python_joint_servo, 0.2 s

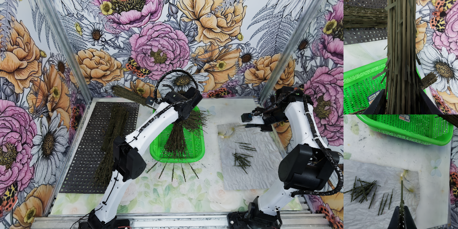R joints -18 97 95 -79 -31 -112, 343 -326 222, 30 44 -85, 94 3 34, 7. L joints -45 131 142 -82 -48 -110, 432 51 248, 68 37 -63, 73 -41 55, 45. Camera -134 60 865, 65 -5 -76, -6 -100 2
right.servo_j([-0.320, 1.698, 1.665, -1.373, -0.535, -1.955])
right.gripper.move(0.007)
left.servo_j([-0.785, 2.291, 2.475, -1.430, -0.832, -1.920])
left.gripper.move(0.045)

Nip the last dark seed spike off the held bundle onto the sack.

right.servo_j([-0.335, 1.655, 1.386, -1.096, -0.514, -1.930])
right.gripper.move(0.000)
left.servo_j([-0.798, 2.285, 2.461, -1.421, -0.856, -1.921])
left.gripper.move(0.002)
